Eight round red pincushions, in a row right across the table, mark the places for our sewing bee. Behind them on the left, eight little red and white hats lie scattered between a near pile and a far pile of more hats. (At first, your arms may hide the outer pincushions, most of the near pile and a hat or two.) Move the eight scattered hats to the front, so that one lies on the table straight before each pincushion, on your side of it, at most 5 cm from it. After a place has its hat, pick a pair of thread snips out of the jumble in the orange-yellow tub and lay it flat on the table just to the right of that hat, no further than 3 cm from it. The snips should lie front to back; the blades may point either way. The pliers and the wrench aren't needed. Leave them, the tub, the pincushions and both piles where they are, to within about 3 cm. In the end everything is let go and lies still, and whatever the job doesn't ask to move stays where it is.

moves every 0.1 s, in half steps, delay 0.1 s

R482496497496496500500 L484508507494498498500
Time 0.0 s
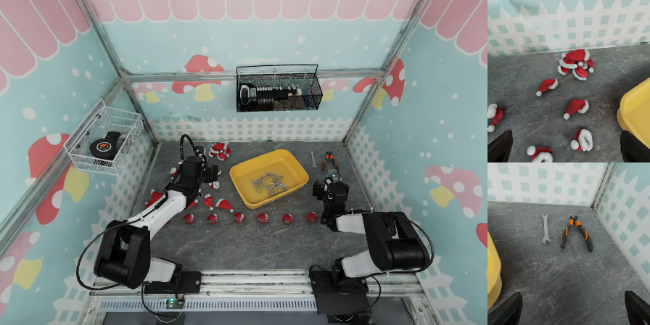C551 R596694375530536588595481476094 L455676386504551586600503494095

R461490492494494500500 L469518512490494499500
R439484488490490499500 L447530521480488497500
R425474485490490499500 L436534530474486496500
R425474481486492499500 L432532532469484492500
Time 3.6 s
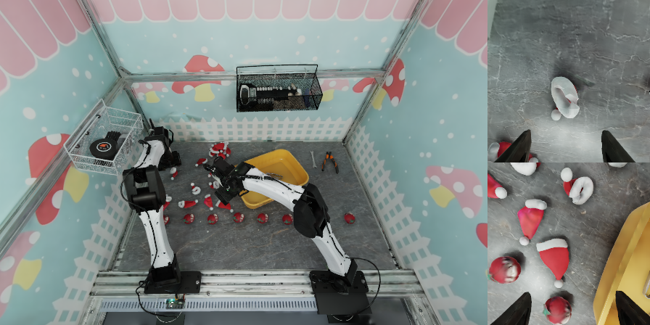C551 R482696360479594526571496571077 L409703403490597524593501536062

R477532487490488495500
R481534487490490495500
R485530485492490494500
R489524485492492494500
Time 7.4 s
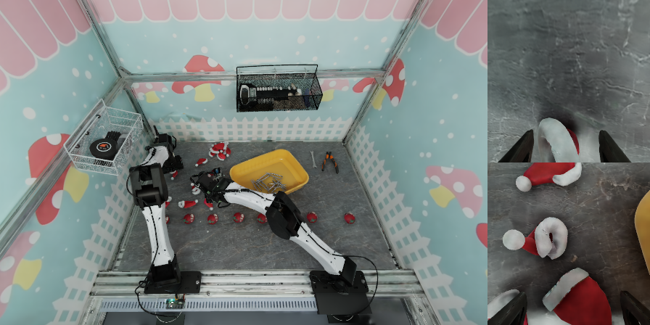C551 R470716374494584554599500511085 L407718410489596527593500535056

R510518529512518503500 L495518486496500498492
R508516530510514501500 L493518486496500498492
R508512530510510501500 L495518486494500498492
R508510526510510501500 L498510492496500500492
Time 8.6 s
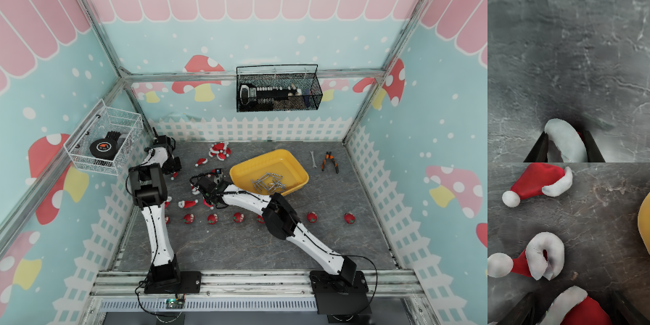C551 R470719377496580559600502504069 L406720408490596526593500536029

R508510504500504498492 L514458501500500500495
R506510498498502498492 L518436505500500500506
R506510498498500498492 L527422510
R504510496498500498492 L531412514
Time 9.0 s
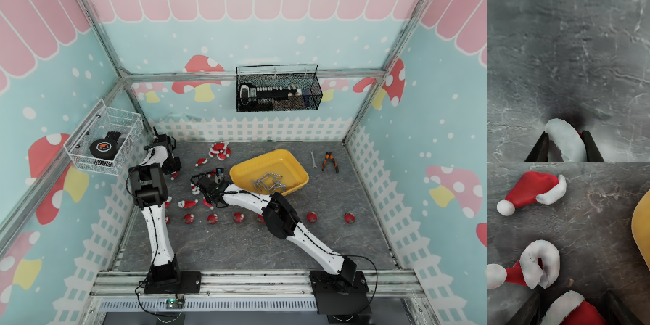C551 R471719379498579561600502501058 L407716408491597523594501535028

R504510496496498498492 L531426510
R502510494496498498492 L524436507
R502510494496498498495 L514450503504496500500
R502508494496498498495 L504462502504496502500
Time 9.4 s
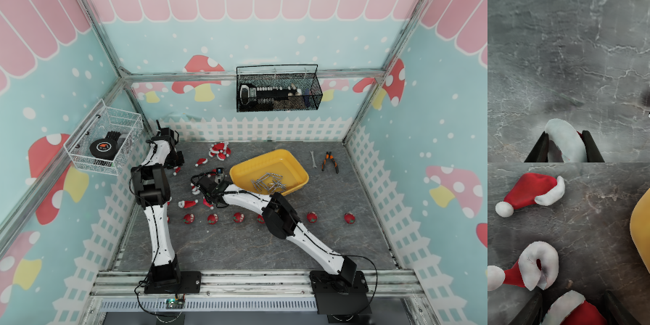C551 R471719379498579561600502501056 L412710409491597523594500534028

R502494494496498498506 L500468502506496502500
R502480494 L498468506506496502500
R502458492 L498468506508496502500
R499440490 L498468506508496502500
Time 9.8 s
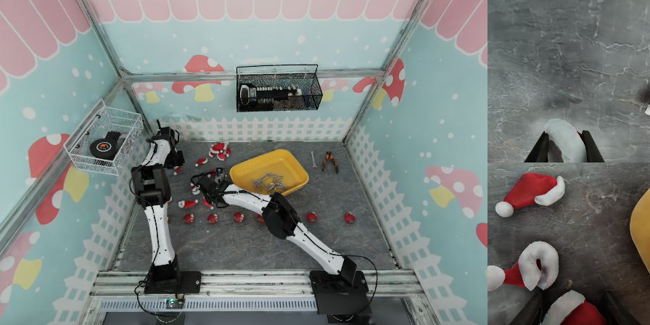C551 R471719379498580560600502501056 L412709408492597522594500535028

R496434492 L498468508508498504500
R487428489504500504500 L498468506506498504500
R483426487508500508500 L498470506506500504500
R481428485508500508500 L500474506506500502500
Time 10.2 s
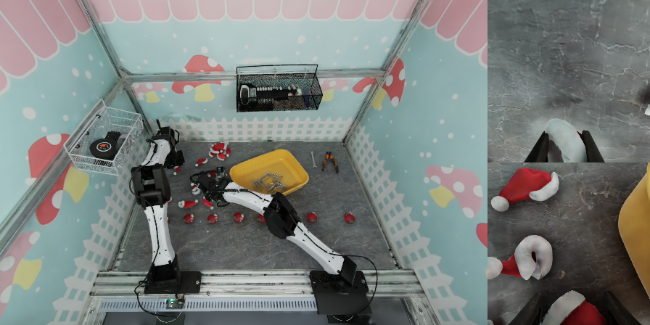C551 R473717377501582557600498501056 L412708408491597523593501536028

R479426487511500509500 L500480506
R475418487511500511500 L500492504
R473414486513500511500
R473412488513500513500 L500506500
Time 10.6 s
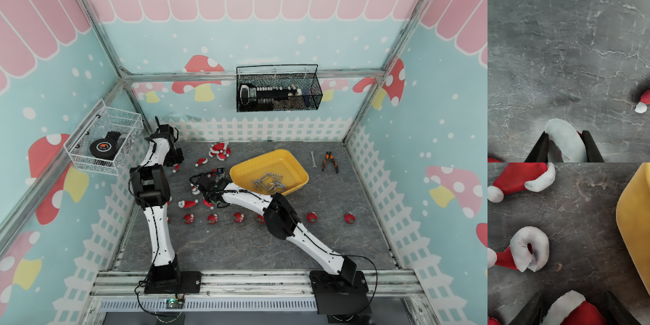C551 R473718375503583556600497501056 L412705409490596525593500536028

R471408490515500513500 L500504500
R471404492515500515500 L500506500
R472404496515500515500 L500506500
R474404502515500515500 L500506500
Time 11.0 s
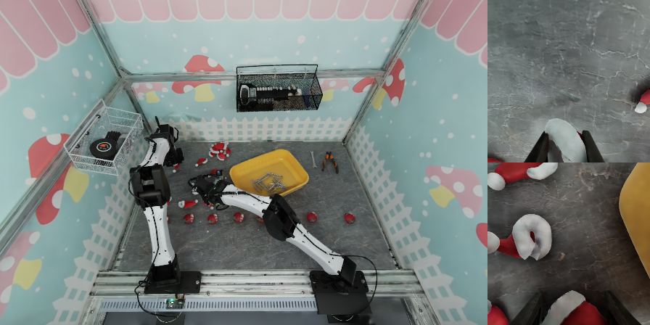C551 R473718372503584555600496501056 L412705409490596525593500536028

R476404503517500515500 L500506500
R474402506517500515500 L500506500
R474404506517500515500 L500506500
R474402506517500515500 L500504500
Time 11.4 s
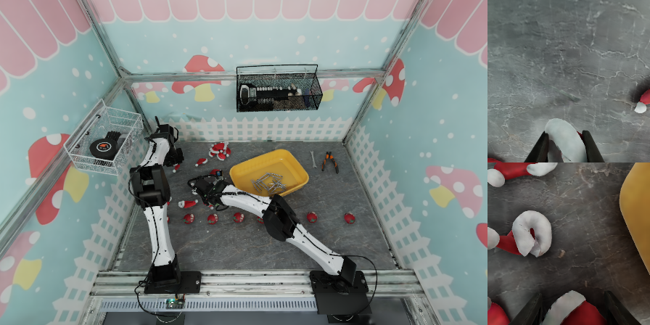C551 R473718372503584555600496501056 L412705409490596525593500536028

R476408507517500515500 L500506500
R485422509513500513500 L500506498
R492454508508502508500 L502508498
R498488508 L500508498
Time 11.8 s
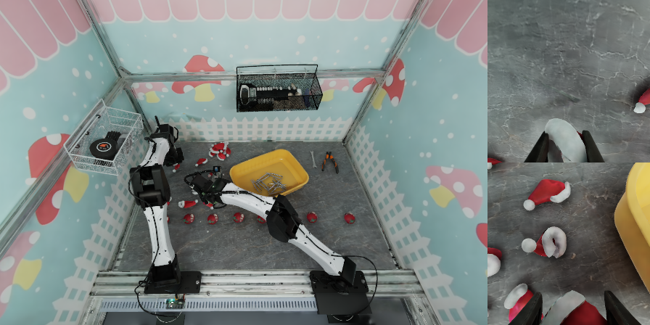C551 R469706372497580560600502501056 L412704410490596526593500536028

R502516504 L500508498
R506528500 L502506498
R506528500496500494500 L502506498
R506528500496500494500 L502506498
R506528500496500494500 L500506498
R504526498 L500506498
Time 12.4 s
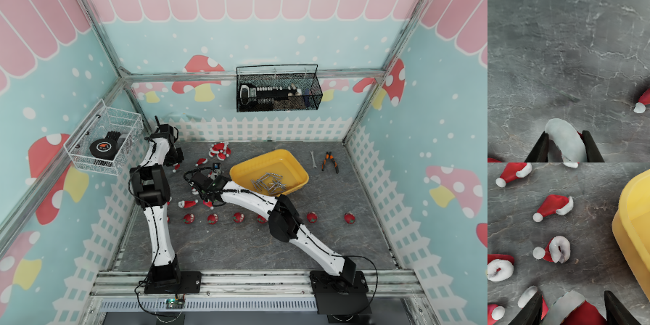C551 R468703373496579562600504501056 L412704410490596526593500536028

R502522498 L502506498
R502512498 L500506498
L500506498
R496492500 L500506498
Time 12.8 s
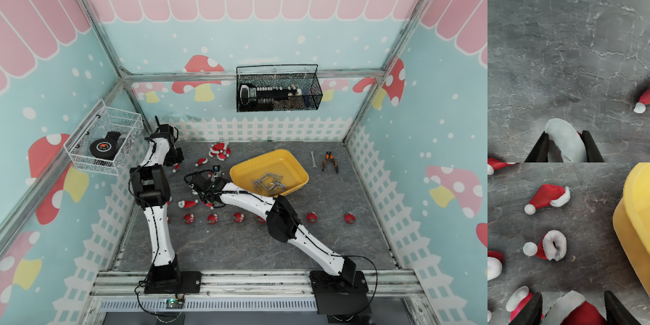C551 R469707372499580560600501501056 L412704410490596526593500536028

R496492500 L500506498
R496492500 L500506498
L500506498
L500504498
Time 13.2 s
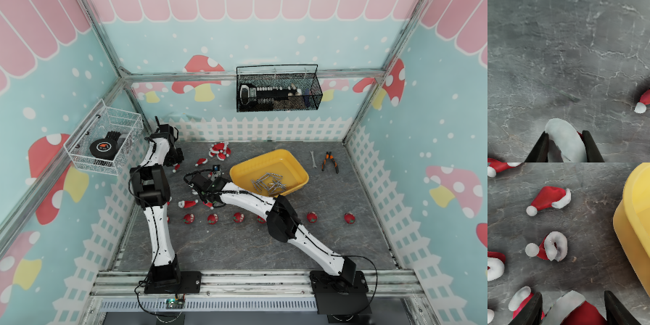C551 R469706372498580561600502501056 L412705410490596525593500536028

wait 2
R510484495 L501506480
R517468489500502502500 L500508464500504500500
R535450480 L500500440502508500500
R545420475502506506500 L498462442512512501500
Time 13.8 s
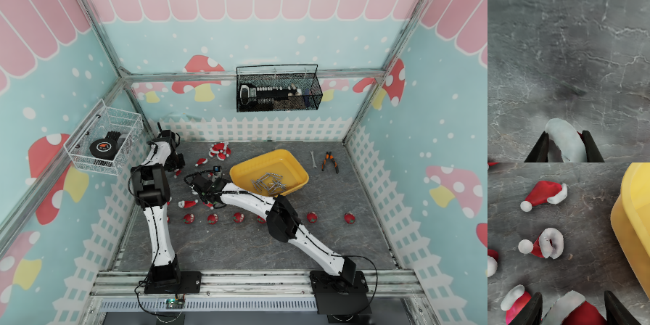C551 R471708371501581559600499500056 L413713403491598517594502535028

R552402473505508510500 L499434452522514503500
R554402471507510512500 L495430456526514502500
R564426464507510510500 L493446450522514503500
R570448462506510506500 L495460444518516501500
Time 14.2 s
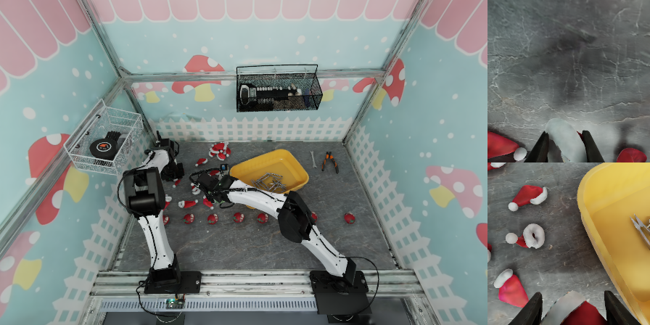C551 R481696365502581558600500497056 L415711387493598518596502528028

R572462460506510506500 L497464444518516501500
R568464460506510506500 L497462444518518501500
R568468460508510508500 L497458444518518501500
R568470460508512508500 L495458444518518501500
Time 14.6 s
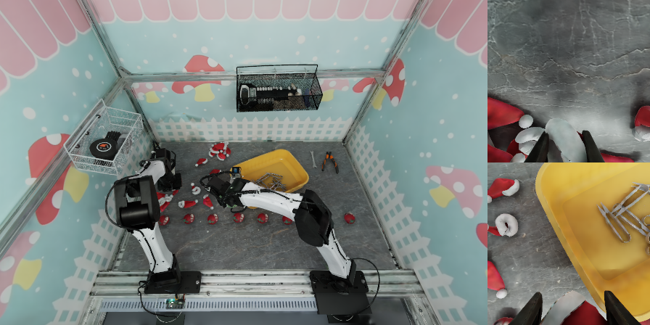C551 R492695359505582557600498493056 L415712375494598519598501522028

R570476458508512508500 L492462440516520501500
R570480460508512508500 L492464438514520501500
R574484459508512506500 L492466436514520501500
R574486461508512506500 L492468436514520501500
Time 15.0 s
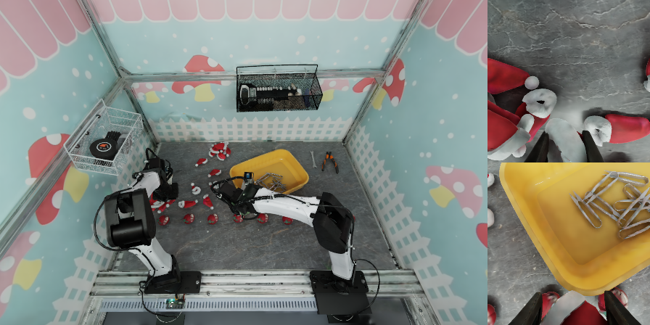C551 R504694352508582556599499488056 L415710362496598521599501514028

R576488463510512503500 L490468432512520501500
R578492463510512503500 L488470433512520501500
R580496463508512504500 L488472431510522501500
R580498465508512504500 L490474426508522500500
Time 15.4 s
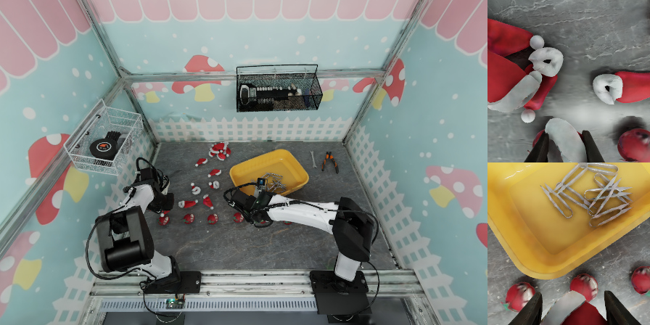C551 R518694344511582556598499482056 L412708349497597524600501506028

R580500467508512504500 L491478424508522500500
R582502469508512502500 L493480420506522500500
R584506471508512502500 L495488420506524500500
R587510473506512502500 L495494420504524498500
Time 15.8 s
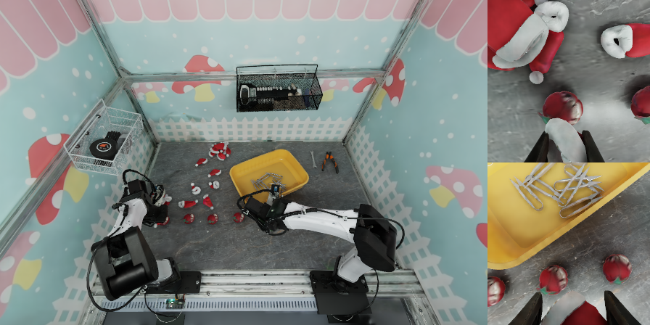C551 R528696339513582556598500478056 L410706337499597525600502499028

R587512473506514502500 L495510424504524498500
R587512475506514500500 L498522428504524498500
R589512475506514500500 L503536448506522498500
R591514474506512500500 L504542466508522500500
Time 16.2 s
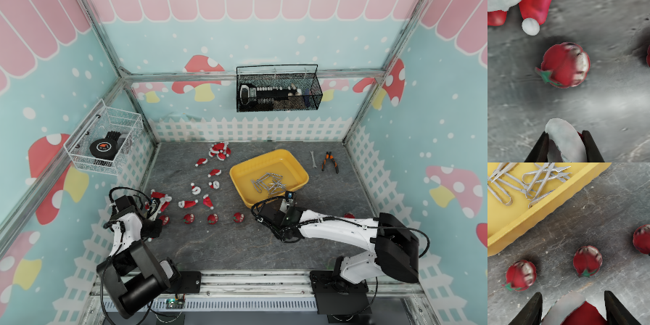C551 R540698333515582556596500473056 L408710324501597523600500493028

R593516472506512500500 L502538492510518501500
R591516472506512498500 L496532508512512503500
R591520472506512498500 L493522518514508503500
R591522472506510496500 L491516519514504503500
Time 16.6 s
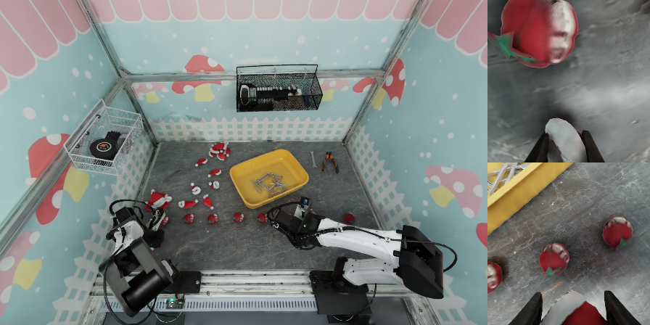C551 R553700329516582555595503468056 L409718319505598521599498486028

R594526470504510494500 L493504518512502503500
R592528470504510494500 L495500514510502501500
R590538470502508492500 L497498512508502502500
R582544471501506490500 L499498510508502502500
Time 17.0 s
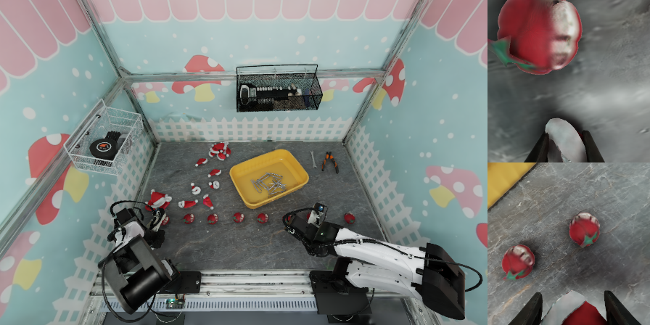C551 R565704325518581556592505462056 L409720319504597523599499485028

R561536478499502490500 L498498508508500502500
R545538485499500490500 L498498508508500500500
R535538490500500492500 L498498508506500500500
R533544490500500492500 L498498508506502500500
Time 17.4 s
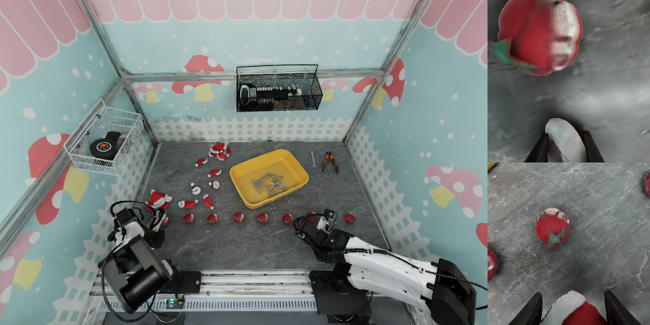C551 R574709321522581554591503459056 L409720320504597524599500485028

R522532495 L498498508506502500500
R512526497 L498498506
R508524500 L500498506
R508526500
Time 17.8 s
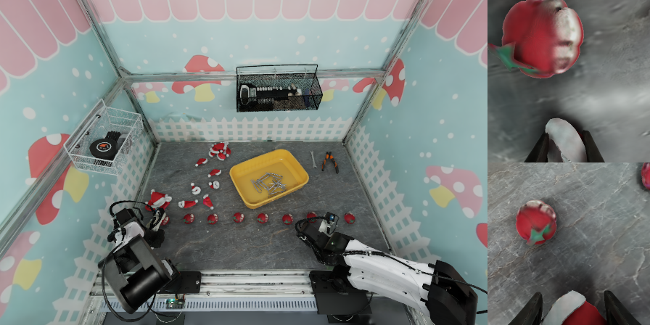C551 R577714320523581554591502458056 L408720320504597525599500484028

R508528500
R508522500
R508524498
R508524498
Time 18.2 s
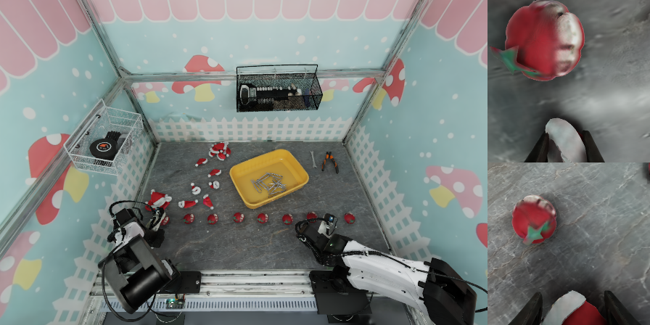C551 R576716321523581555591503458056 L408720321504596526599500484028

R510522497
R510516497
R508510498
R510510497
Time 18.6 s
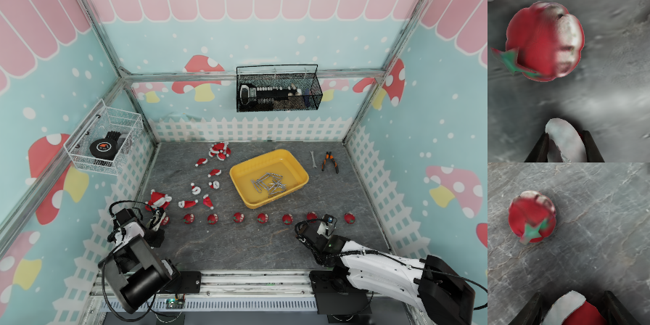C551 R576718321522580555591503458056 L408720321504596526599500484028

R510510495
R512510493
R510508495
R508504498
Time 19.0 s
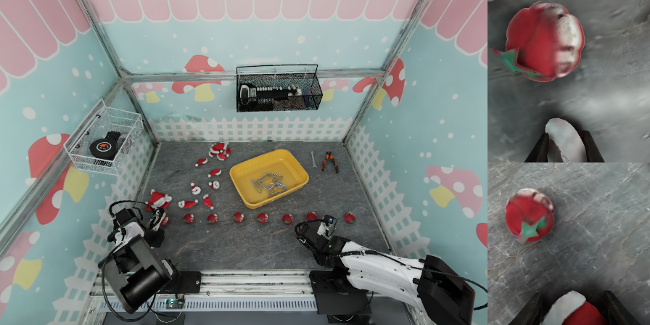C551 R577719320523581555591502459056 L408720321504596527599500484028

hold
hold
hold
hold
